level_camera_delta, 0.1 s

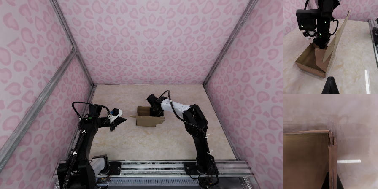R 114 862 481, -2 99 16, 100 3 -4, 6. L -108 674 346, 89 35 29, 30 2 -95, 0. Camera 892, 0 77 63, 100 0 0

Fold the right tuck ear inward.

R500500500500500500497 L510495504499500500500
